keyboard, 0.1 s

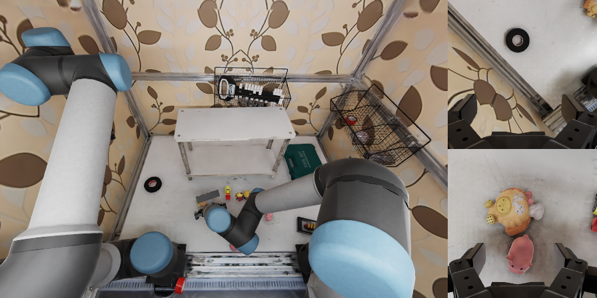R -64 821 339, -18 86 47, 94 0 35, 69. L -401 441 454, 0 100 -1, 73 -1 -68, 85. Camera 880, 1 76 65, 100 -1 0

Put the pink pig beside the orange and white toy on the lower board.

R> f2 x9
